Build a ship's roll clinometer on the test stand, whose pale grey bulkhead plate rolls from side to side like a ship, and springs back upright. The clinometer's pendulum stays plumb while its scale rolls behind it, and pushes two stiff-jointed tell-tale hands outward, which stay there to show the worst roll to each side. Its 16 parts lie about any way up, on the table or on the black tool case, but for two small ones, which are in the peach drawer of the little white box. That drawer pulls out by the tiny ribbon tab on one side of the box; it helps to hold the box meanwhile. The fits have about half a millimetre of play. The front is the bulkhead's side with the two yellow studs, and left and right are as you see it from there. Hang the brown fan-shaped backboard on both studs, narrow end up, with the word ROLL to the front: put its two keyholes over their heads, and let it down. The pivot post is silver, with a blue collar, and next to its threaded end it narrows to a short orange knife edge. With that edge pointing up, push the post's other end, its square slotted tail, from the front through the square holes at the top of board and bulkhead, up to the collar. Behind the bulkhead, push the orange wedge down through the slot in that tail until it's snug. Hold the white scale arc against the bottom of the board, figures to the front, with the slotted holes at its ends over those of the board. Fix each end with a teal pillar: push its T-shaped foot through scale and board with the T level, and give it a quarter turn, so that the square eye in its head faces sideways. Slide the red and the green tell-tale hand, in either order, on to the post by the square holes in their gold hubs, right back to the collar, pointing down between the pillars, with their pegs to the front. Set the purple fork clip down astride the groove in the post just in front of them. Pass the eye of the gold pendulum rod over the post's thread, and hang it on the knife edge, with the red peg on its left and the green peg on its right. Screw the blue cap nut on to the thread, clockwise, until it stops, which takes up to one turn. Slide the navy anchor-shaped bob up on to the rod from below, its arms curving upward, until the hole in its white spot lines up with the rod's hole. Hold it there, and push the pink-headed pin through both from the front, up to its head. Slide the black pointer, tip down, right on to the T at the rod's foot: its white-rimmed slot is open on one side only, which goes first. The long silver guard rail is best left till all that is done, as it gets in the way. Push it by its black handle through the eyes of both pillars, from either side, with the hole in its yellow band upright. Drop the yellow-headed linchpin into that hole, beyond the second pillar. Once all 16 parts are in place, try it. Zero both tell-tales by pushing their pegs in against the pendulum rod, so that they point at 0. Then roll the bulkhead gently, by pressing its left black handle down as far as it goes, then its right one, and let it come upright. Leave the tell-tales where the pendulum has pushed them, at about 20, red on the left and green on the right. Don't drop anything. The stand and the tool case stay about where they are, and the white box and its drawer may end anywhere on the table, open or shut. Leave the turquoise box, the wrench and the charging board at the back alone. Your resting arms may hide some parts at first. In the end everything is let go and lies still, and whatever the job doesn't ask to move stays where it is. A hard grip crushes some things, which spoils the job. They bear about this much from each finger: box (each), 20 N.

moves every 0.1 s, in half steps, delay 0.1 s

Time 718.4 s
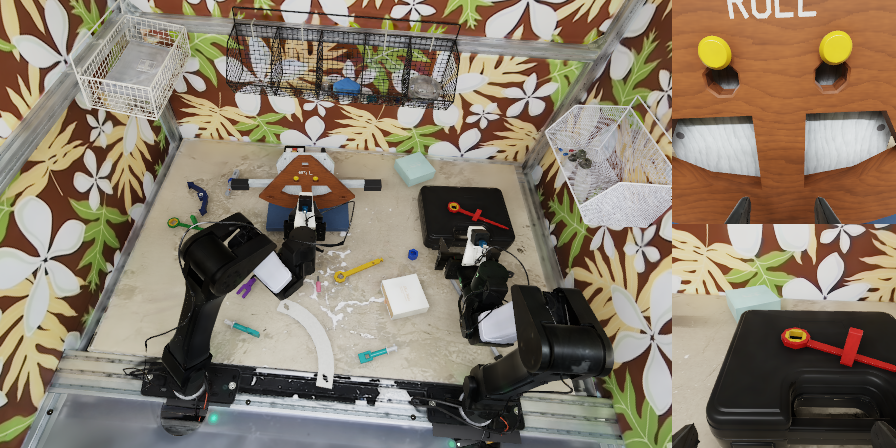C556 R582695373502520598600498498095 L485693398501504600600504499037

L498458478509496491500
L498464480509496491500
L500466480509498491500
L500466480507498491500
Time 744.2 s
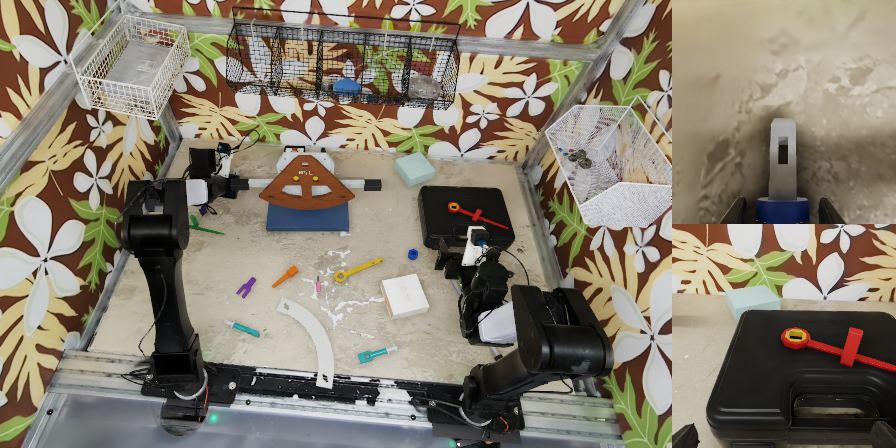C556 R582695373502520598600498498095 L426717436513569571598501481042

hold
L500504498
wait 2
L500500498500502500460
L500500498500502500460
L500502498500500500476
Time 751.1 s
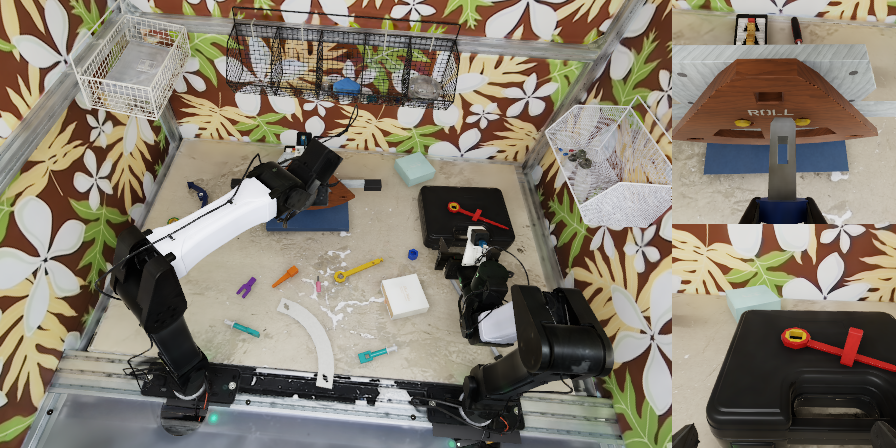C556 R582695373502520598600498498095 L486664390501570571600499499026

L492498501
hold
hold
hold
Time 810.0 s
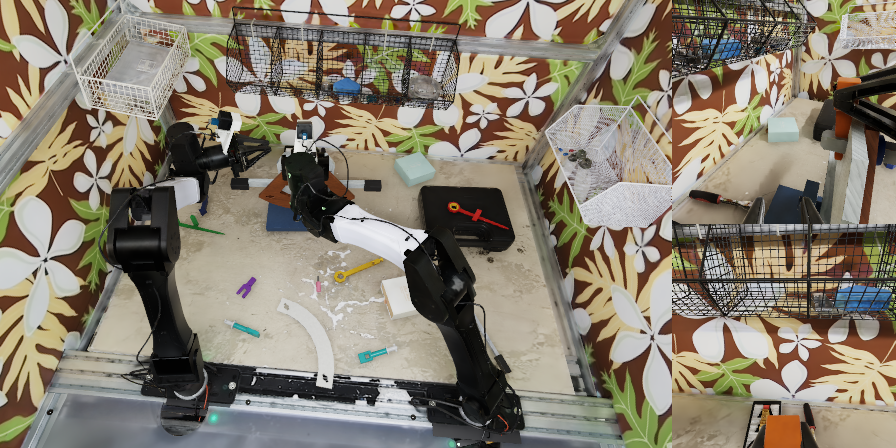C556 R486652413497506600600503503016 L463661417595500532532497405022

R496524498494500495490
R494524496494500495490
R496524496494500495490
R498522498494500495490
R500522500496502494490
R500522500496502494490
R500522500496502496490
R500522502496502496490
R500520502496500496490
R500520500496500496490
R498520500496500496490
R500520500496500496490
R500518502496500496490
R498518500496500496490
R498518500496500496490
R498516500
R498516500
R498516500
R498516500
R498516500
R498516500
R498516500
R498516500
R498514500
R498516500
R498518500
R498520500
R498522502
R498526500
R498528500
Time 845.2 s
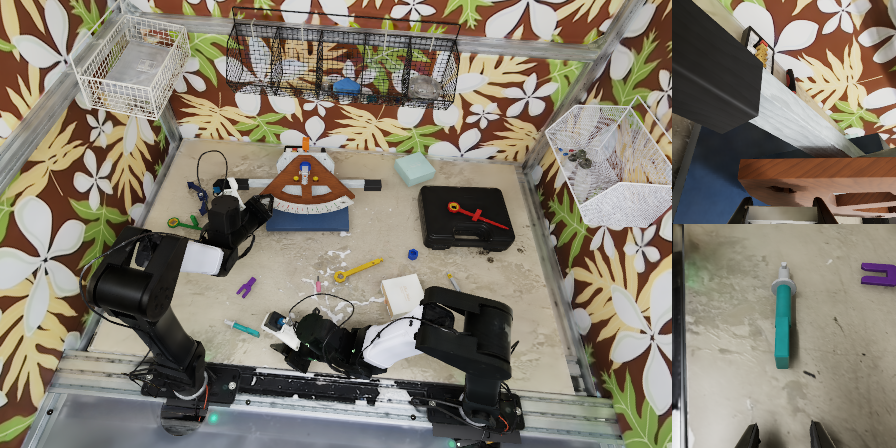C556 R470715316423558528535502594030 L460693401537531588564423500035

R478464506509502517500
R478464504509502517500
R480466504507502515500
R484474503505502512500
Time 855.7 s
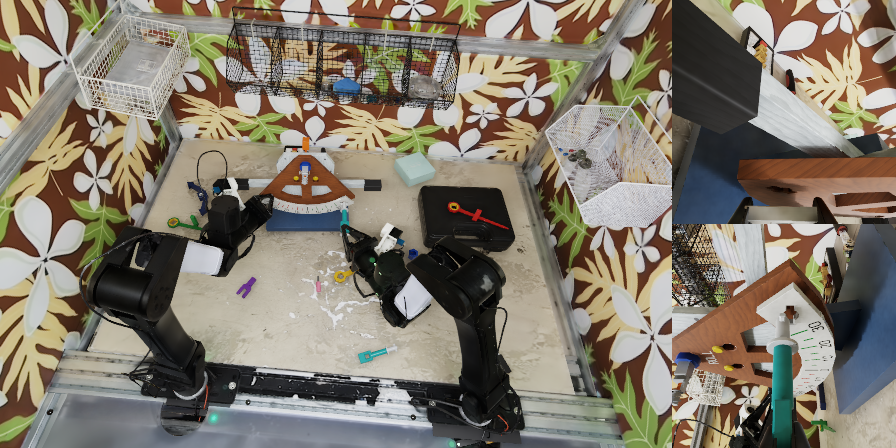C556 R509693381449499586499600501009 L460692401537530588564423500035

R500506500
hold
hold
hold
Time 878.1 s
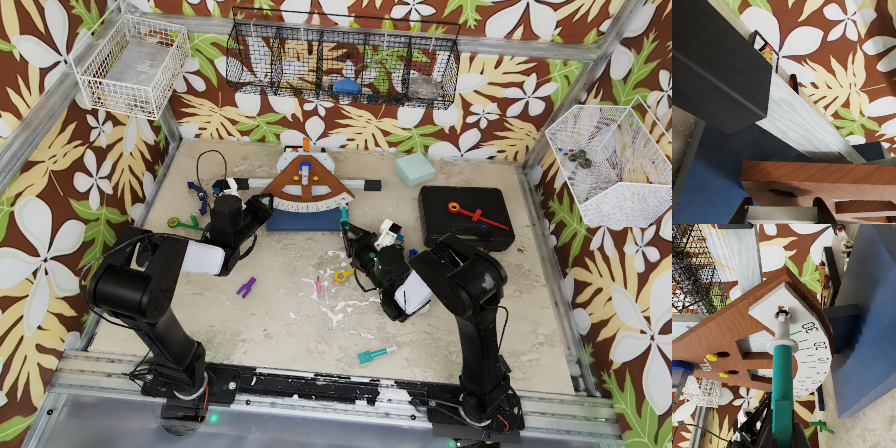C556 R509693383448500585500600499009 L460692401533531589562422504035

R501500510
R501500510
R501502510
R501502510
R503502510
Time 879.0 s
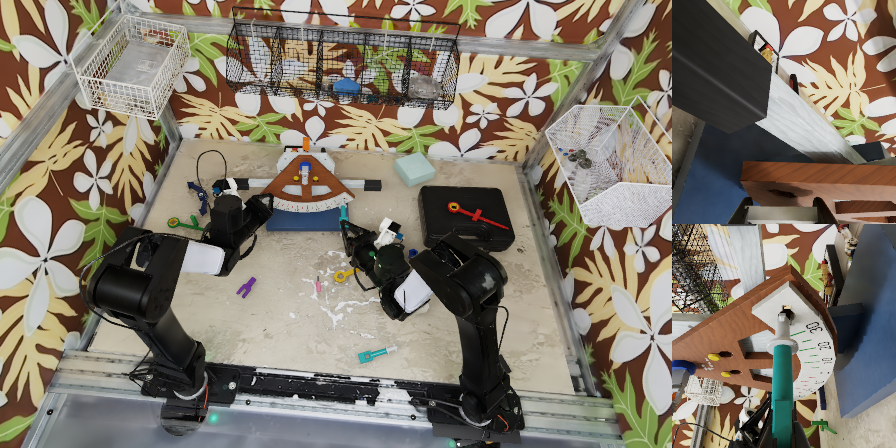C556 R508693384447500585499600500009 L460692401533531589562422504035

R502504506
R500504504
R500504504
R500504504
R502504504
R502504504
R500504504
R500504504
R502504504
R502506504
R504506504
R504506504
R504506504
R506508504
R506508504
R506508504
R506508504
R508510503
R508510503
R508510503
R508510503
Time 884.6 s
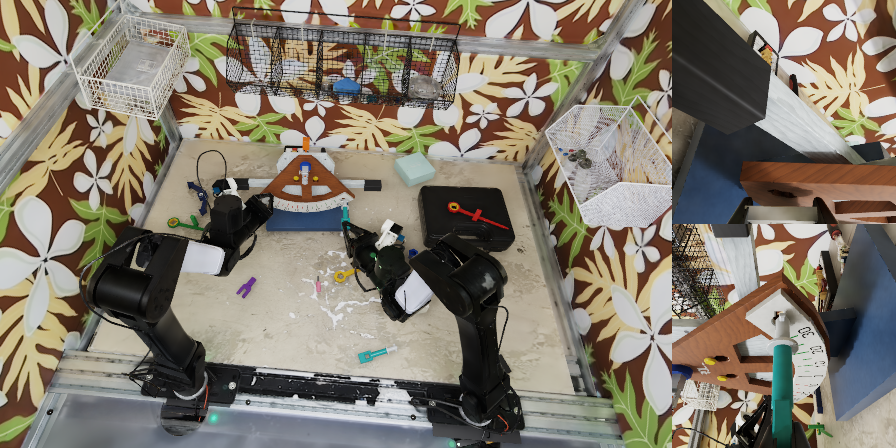C556 R509694384449501586500600499009 L460692401533531589562422504035

R502496496
R502496498
R500496500
R500496500
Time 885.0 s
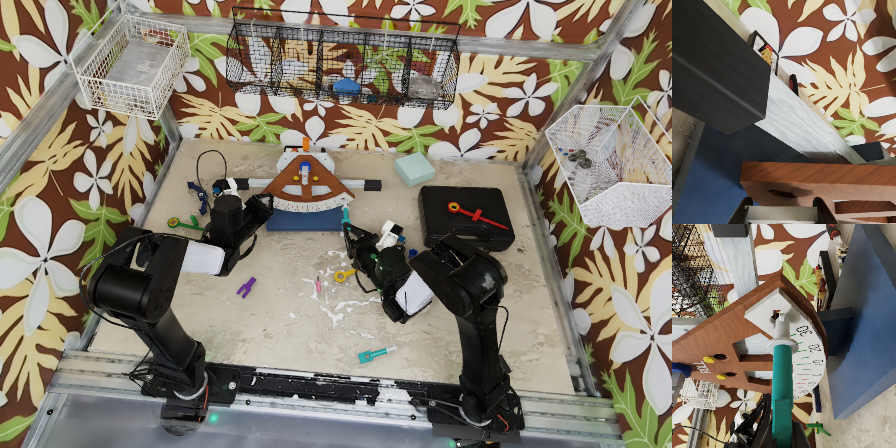C556 R510694383449501586501600499009 L460692401533531589562422504035

R500496500
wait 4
R498498502
R498498502
R498498502
R498498504
R496498504
R496498504
R496498504
R496498506
R496498504
R496500504
hold
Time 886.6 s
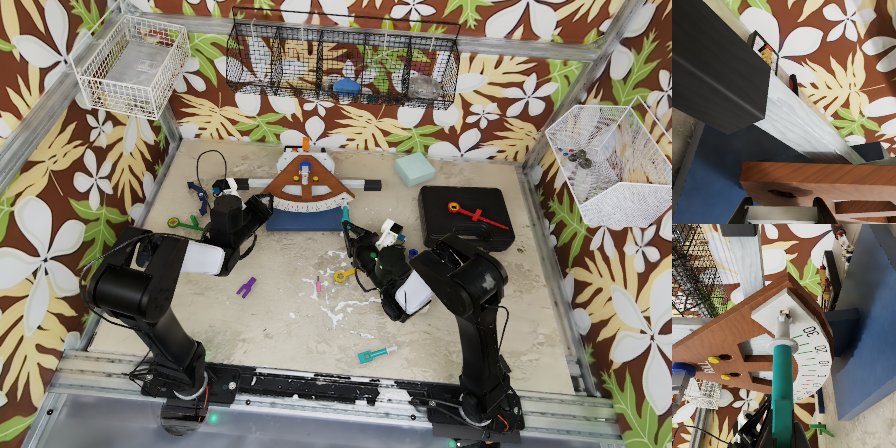C556 R509693384449500586500600500009 L460692401533531589562422504035

hold
hold
hold
hold
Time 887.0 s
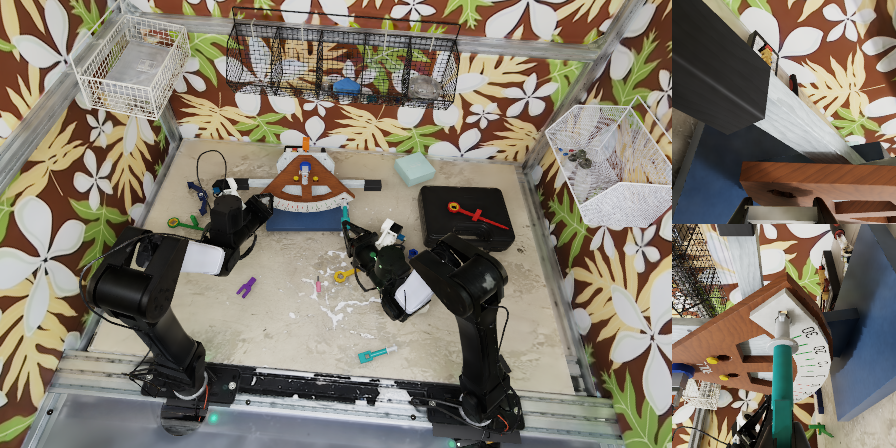C556 R509693384449501586501600500009 L460692401533531589562422504035

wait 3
R498502500
R498502502
hold
R498504502
R498506502
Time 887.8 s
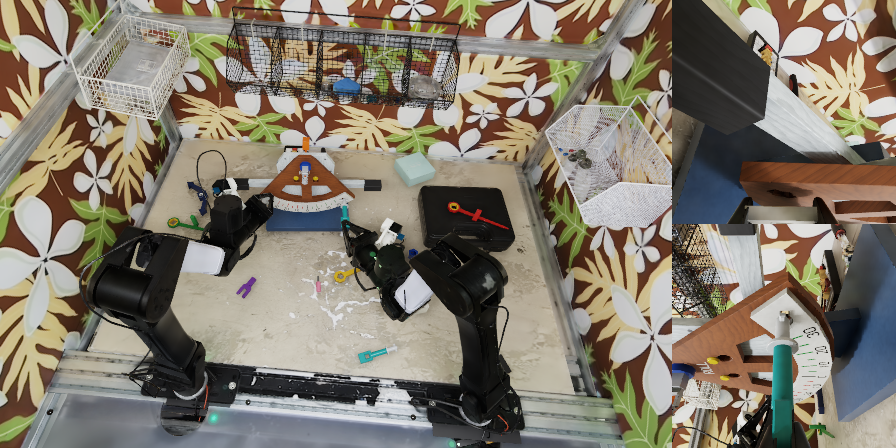C556 R509693384449500586500600500009 L460692401533531589562422504035

R498504500
R498506500
R498506500
R498506500
R498506500
R500506500
R500506500
R500506500
R500506500
R500504500
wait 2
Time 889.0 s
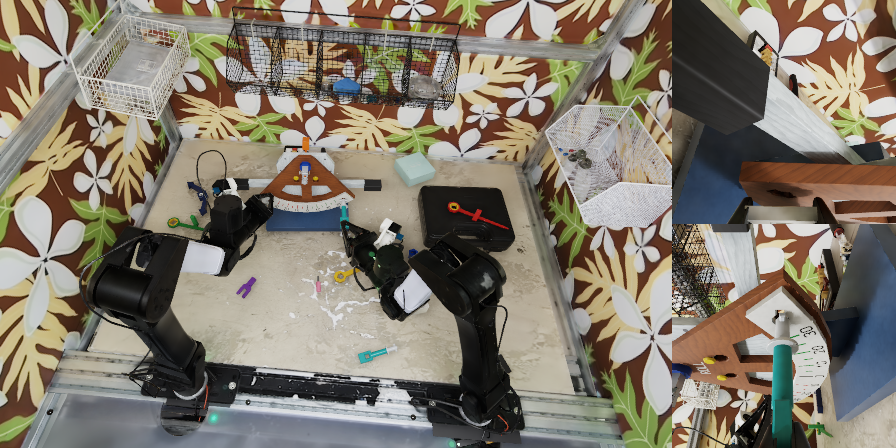C556 R509694384449501586501600499009 L460692401533531589562422504035

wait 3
R500500502
hold
R500500504
hold
R502500504
R502500504
R502500504
R500502504
R500502506
R500502506
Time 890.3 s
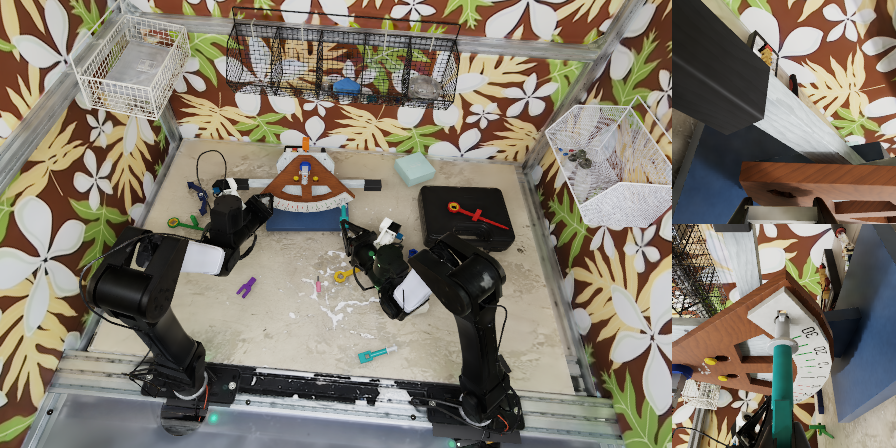C556 R508693385449500586500600500009 L460692401533531589562422504035

R500502504
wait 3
R498502502
R498502504
R500502506
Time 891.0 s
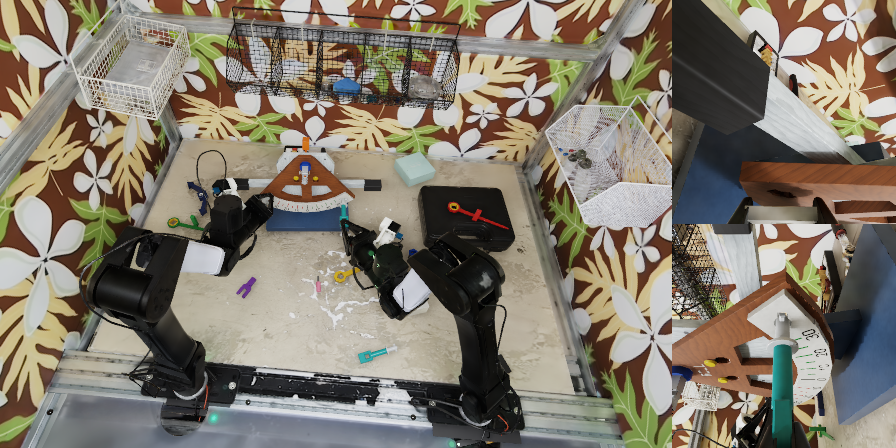C556 R508693385449500586500600500009 L460692401533531589562422504035

R500502504
R500502504
R500502504
R500502506
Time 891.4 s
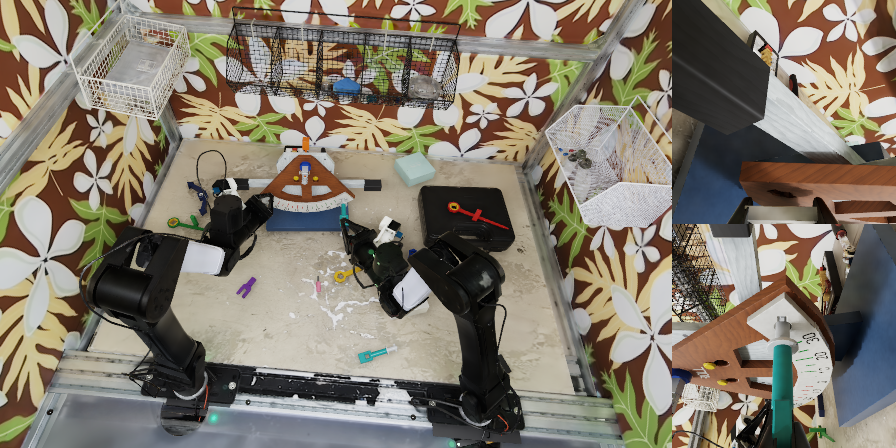C556 R508693386449500586500600500009 L460692401533531589562422504035

R500502506
R500502506
R500502506
R500502504
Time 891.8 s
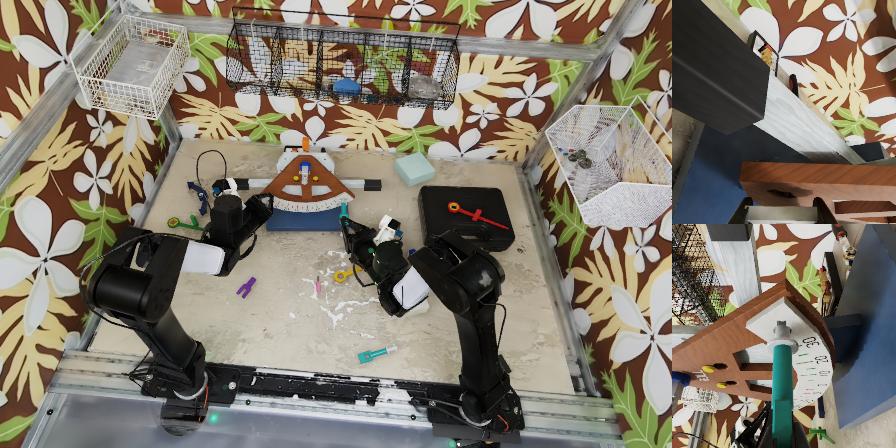C556 R508693387449500586500600500009 L460692401533531589562422504035

hold
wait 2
R500502504
R499502508
R499502510
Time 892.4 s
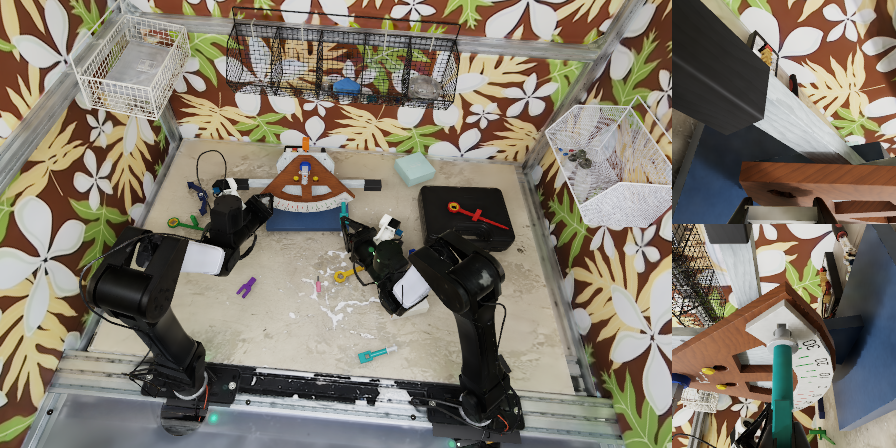C556 R508693388448500586500600500009 L460692401533531589562422504035

R499502510
R499502508
R501502510
R500502506
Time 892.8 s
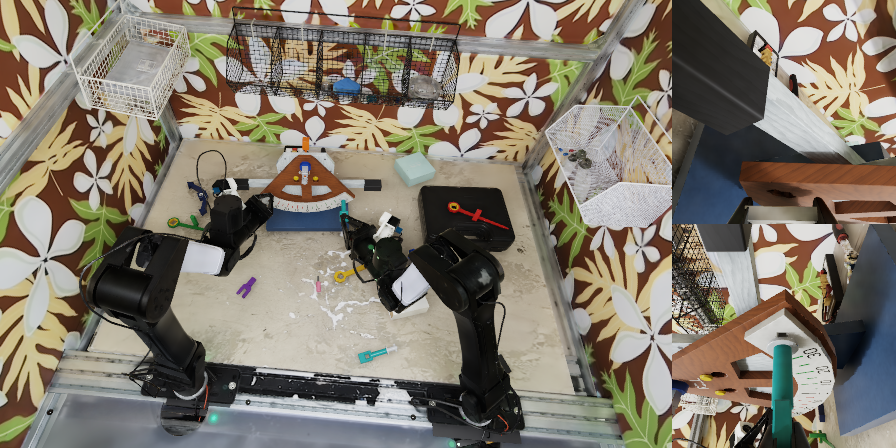C556 R508693390449500586500600500009 L460692401533531589562422504035

R500502504
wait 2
L496500502
L494500504
L496500504
L498500504500502500490
L498500506500504500514
L498500506
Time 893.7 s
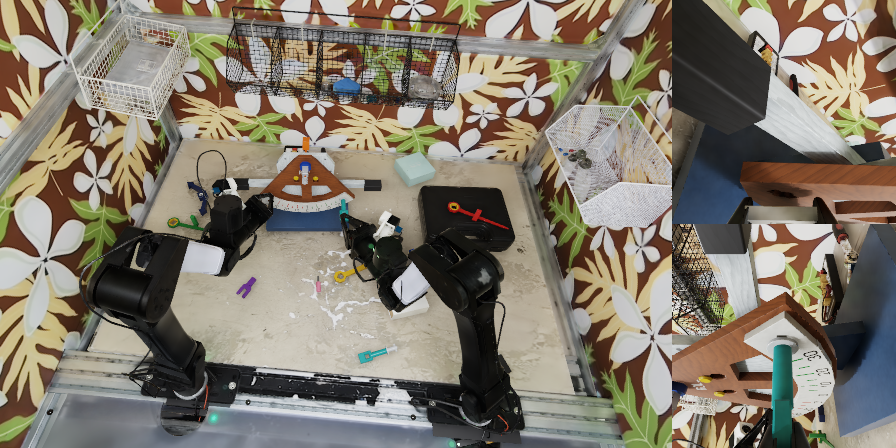C556 R508694390448500586500600500009 L460692402533531589562422504035

L498500506
L502504504500502500490
L502504502500502502489
L504504502500502502494
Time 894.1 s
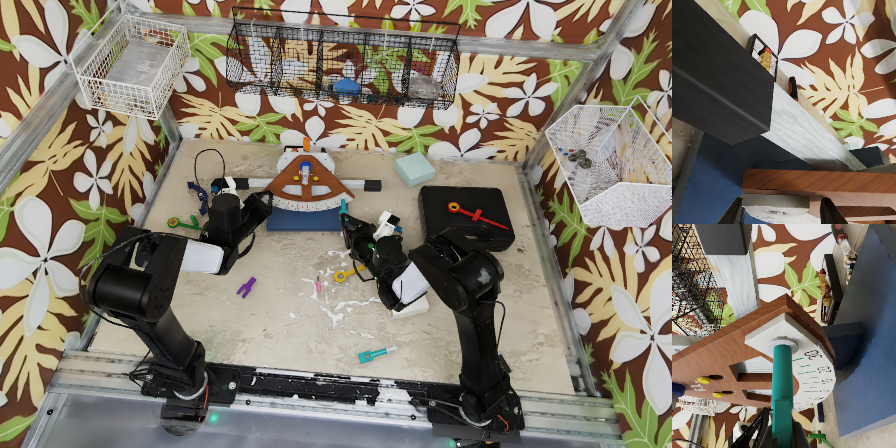C556 R508694390448501586501600500009 L459692402533531589562422504037

L504500502
L504500500
R500500502
hold
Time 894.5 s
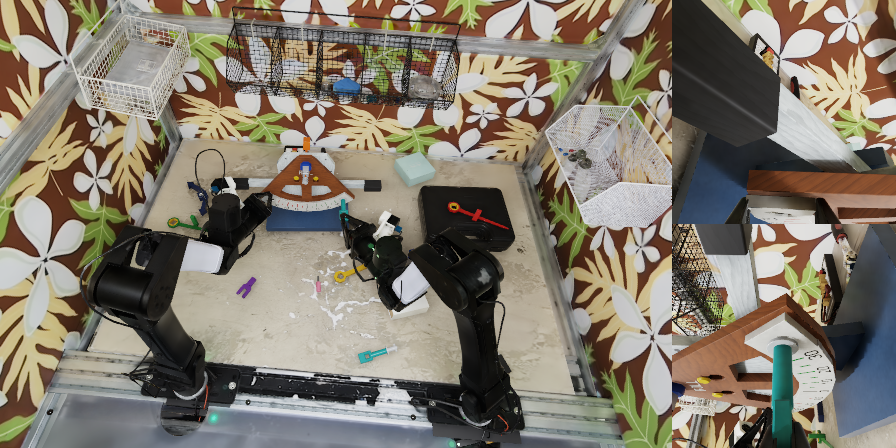C556 R508694390448501586501600500009 L459692402533531589562422504037

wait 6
R500500504502502496492
R500500504501502490492
R500500504502502476492
R500500502501502462492
R498500502500500452492
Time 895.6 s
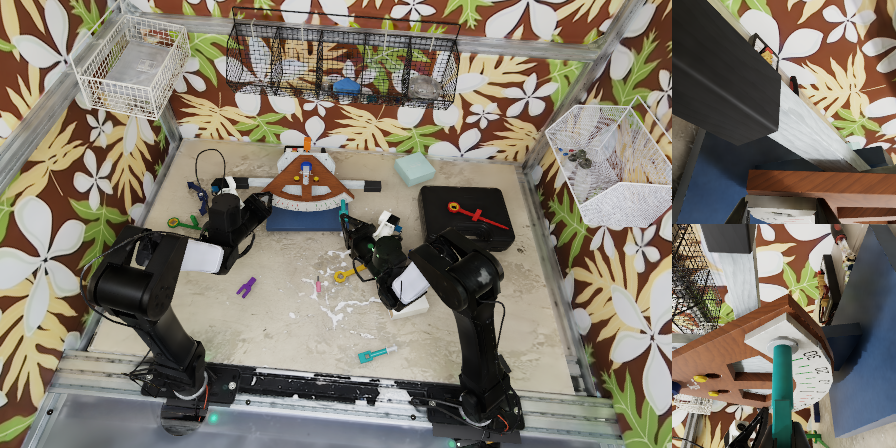C556 R508694390448503585507600500009 L459692402534531589562422503037

R496500500500500446492
R496500500501500444492
R498498500501500444492
R498498502501502442492
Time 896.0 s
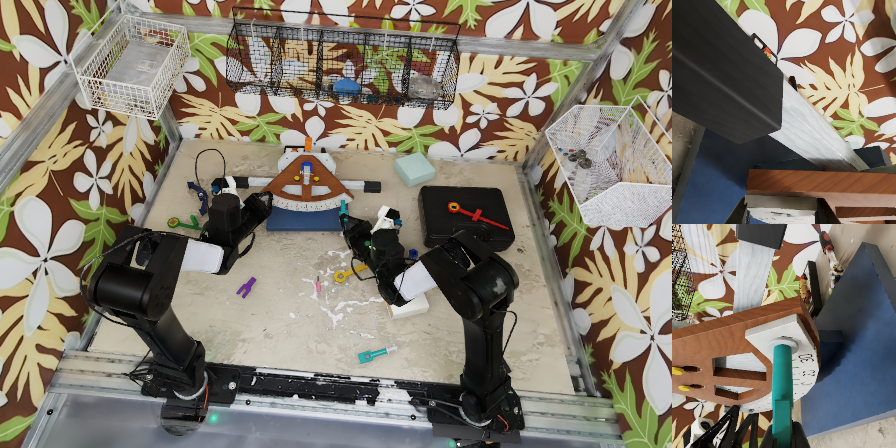C556 R508695390450516585530595500009 L459692402534531589562422503037

R500498502501502442492
R500496502501500442492
R502496502503500442492
R502494502503500442492
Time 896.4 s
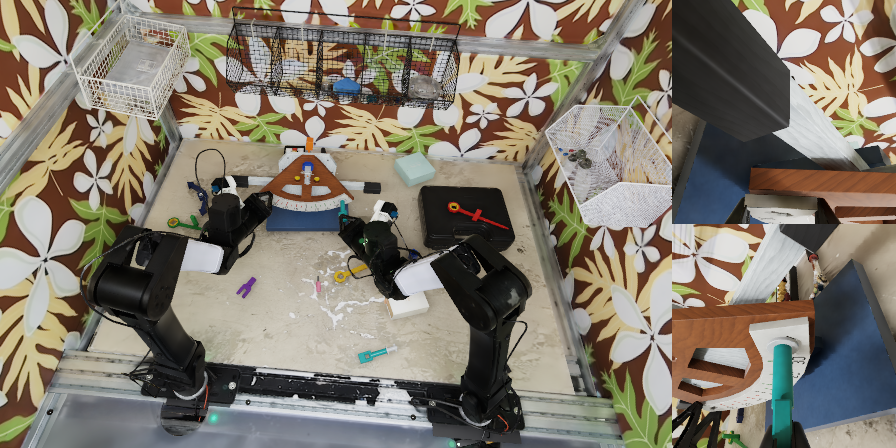C556 R508696390458530585557582499009 L459692402534530589562422503037

R502494502503500442492
R504492502503500442492
R504490502503498444492
R506490502504498446492
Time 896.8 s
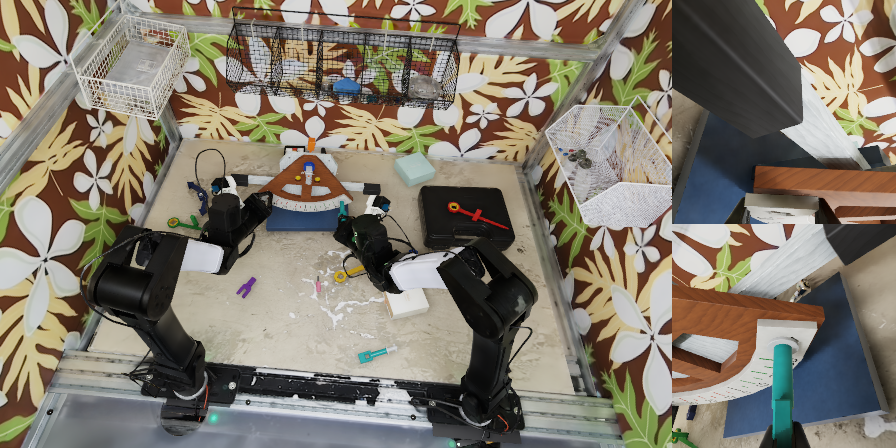C556 R508696390466540585575567499009 L459692402534530589562422503037

R506490502506498445492
R506488502506498445492
R506488502505498443492
R506488502505498443492
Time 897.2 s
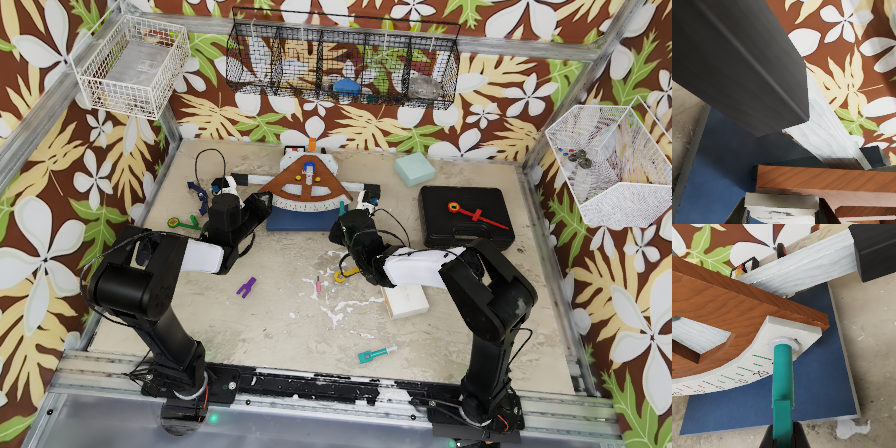C556 R508696390477547585589545499009 L459692402534530589562422503037

R506488502506498445492
R504490502506498447492
R504492502506498447492
R504494502506498447492
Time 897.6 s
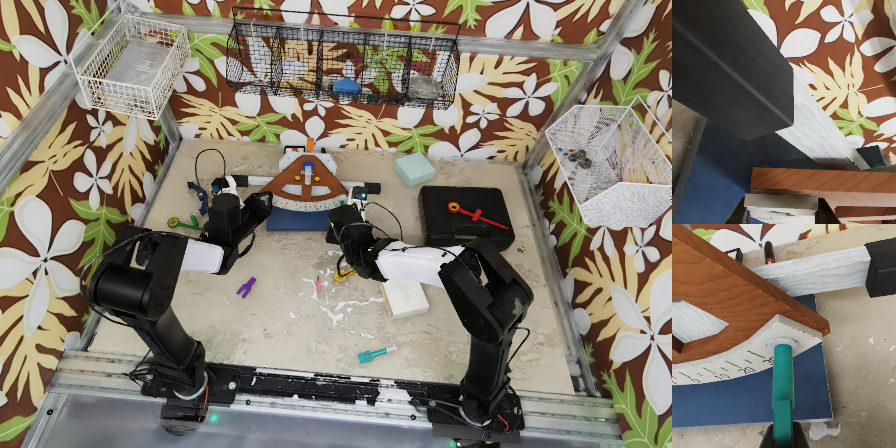C556 R509696390489552585598521500009 L459692402534531589562422503037

R504494502506498447492
R502494502505498457492
R502494502505498465492
R502494502504498480492
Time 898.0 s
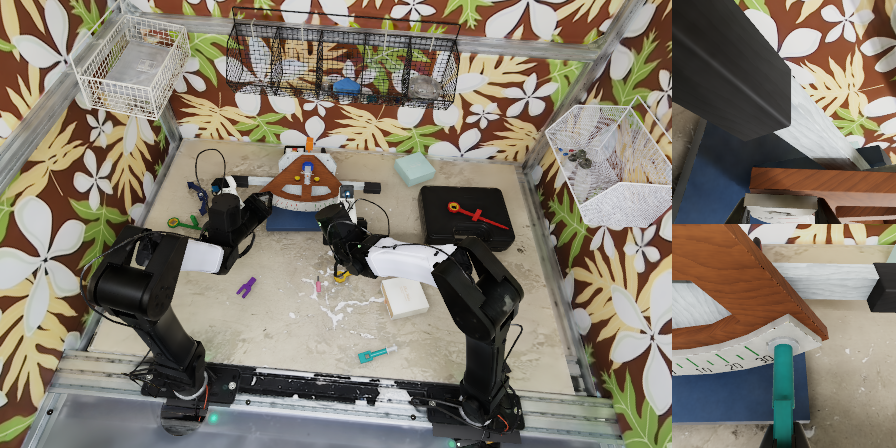C556 R509696390500553585600499501009 L459692402534531589562422503037

R500494502505498488492
R500494500505498494492
R500496500504500496492
R498496502
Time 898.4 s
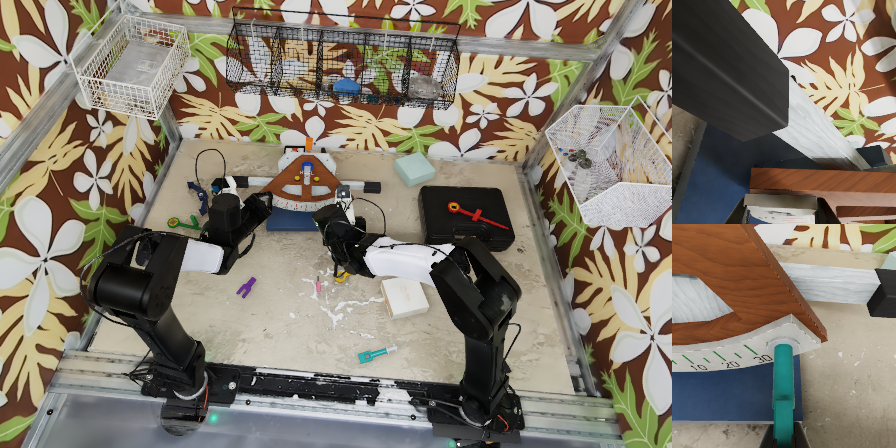C556 R509695390501552585600495502009 L459692402534531589562422503037

R498496502
R498496502
R498496500
R498496500
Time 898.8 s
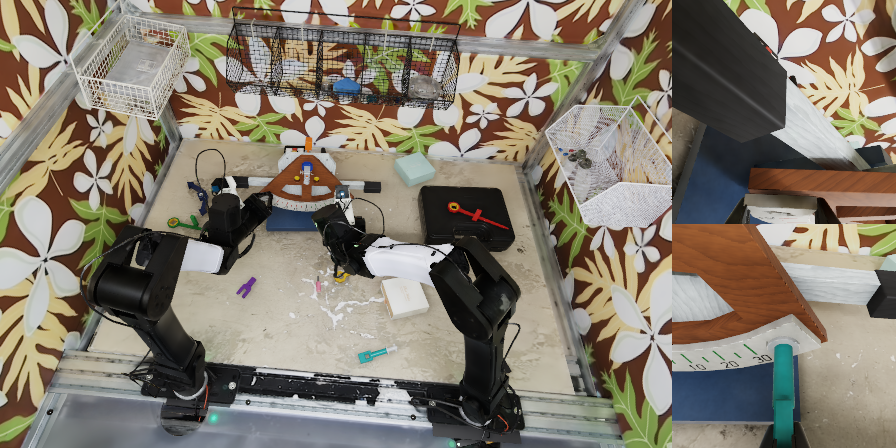C556 R509695390502552585600493501009 L459692402534531589562422503037

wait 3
R500496504
R504496506502500506492
R503494508503500510492
R503494508501500514492
R503492508501500514492
R503492508501500516492
R503492510501500514492
R505492510503500514492
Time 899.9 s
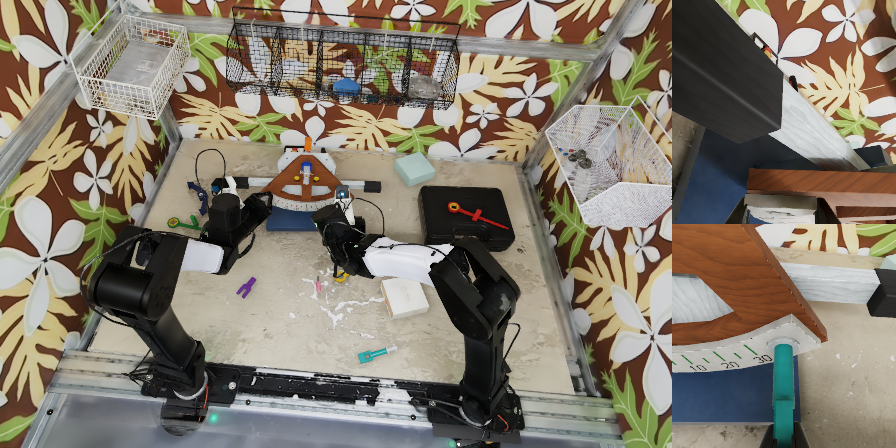C556 R509695390502552586600494501009 L459692402534531589562422503037

R505492510503500514492
R505490510503500512492
R505490510501500512492
R505490510501500512492
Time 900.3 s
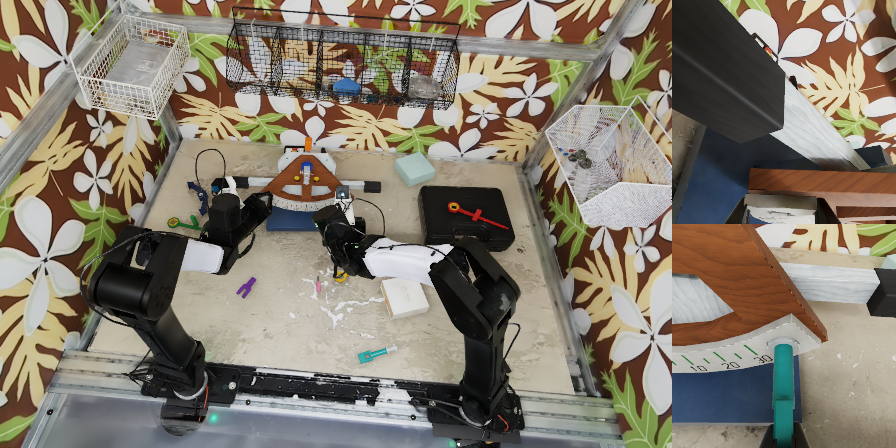C556 R509695390502551586600495501009 L459692402534531589562422503037

R505490508501500512492
R505490508501500512492
R505490510501500512492
R505490510501500512492
R505490510501500512492
R505490510501500512492
R505490510501500512492
R505490508501500512492 L498500498
R505490510501500512492 L498498496
R505490510501500510492 L493496487
R505490510501500510492 L492492477
R505490510501500510492 L489482459
R505490510501500510492 L488468447502504502500
R505490510501500510492 L505468433504512506500
